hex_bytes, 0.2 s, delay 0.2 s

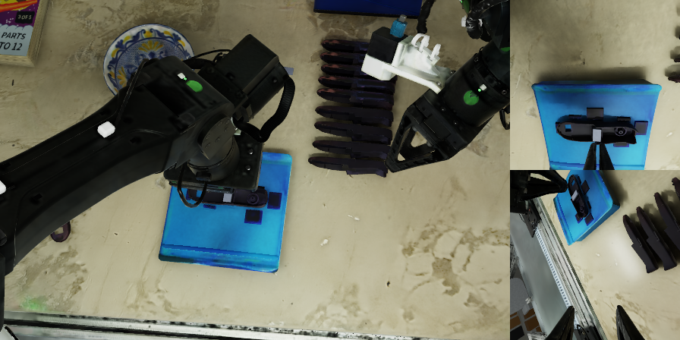R 135 722 251, -56 76 -33, 50 63 59, 39. L -67 785 246, 7 100 4, 99 -6 -15, 0. Camera 860, -4 95 31, 100 4 0

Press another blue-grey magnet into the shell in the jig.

8008008008008008009747F77F386B8017F7801FFF
